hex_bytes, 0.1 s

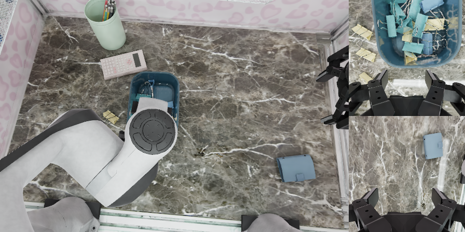R 316 442 163, -1 100 1, -6 1 -100, 85. L -86 640 107, -17 98 12, 98 18 -12, 60. Camera 754, 0 96 28, 100 0 0

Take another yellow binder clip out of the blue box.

8008008008008008000068018147FE80B8117E34B7
